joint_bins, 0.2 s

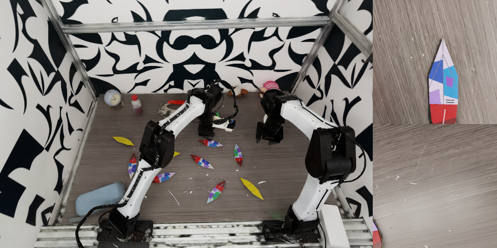R joints 8 107 84 -68 1 21, 344 -258 97, -1 0 -100, -23 -97 0, 48. L joints -36 140 133 -72 11 64, 390 -27 96, 1 -25 -97, -98 20 -6, 57. Camera -148 70 882, 60 1 -80, 1 -100 -1

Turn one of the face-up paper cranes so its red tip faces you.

128 128 128 128 128 128 130 128 131 133 124 128 128 154
